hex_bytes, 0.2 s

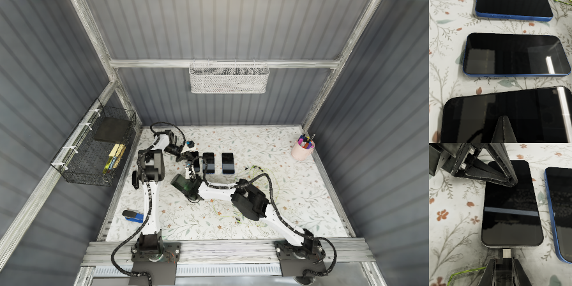R -130 876 478, -8 59 81, 99 -4 13, 18. L -138 871 593, 78 63 -4, 0 -7 -100, 0. Camera 894, 0 77 63, 100 1 0

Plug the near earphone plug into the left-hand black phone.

808806803800800800FFF800800800800800800FFF
